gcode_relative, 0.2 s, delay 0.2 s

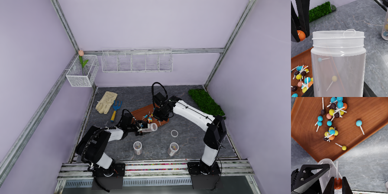R 287 -11 145, 12 27 -96, -34 -89 -29, 13. L 246 48 82, 16 -90 -40, -95 -3 -31, 55. Camera -130 74 894, 64 -1 -77, -2 -100 0

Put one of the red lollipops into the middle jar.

T1 G91 G1 X-17.5 Y-3.0 Z3.2 A4.3 B-1.2 C-5.7 S7.1
T2 G91 G1 X0.0 Y0.0 Z0.0 A0.0 B0.0 C0.0 S40.3
